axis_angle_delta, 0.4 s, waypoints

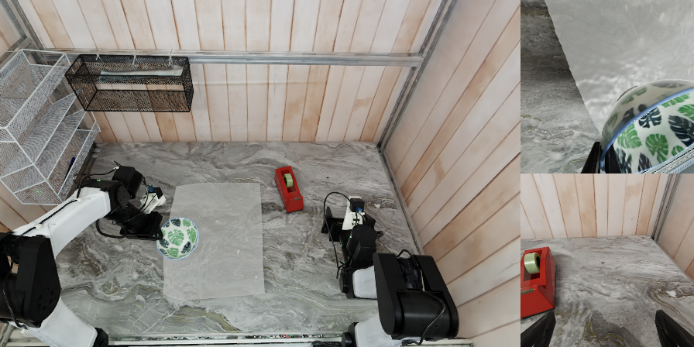R 363 -330 115, 97 -8 -22, -9 -100 -1, 93. L 300 206 93, 4 -34 -94, -19 -92 33, 5. Camera -115 -61 877, 63 -2 -77, -2 -100 2

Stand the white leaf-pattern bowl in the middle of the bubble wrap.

right position: 0.0 0.0 0.0
left position: 6.6 -7.8 -0.6; rotation: 0.40 0.83 -0.40 14.5; gripper: 0.0
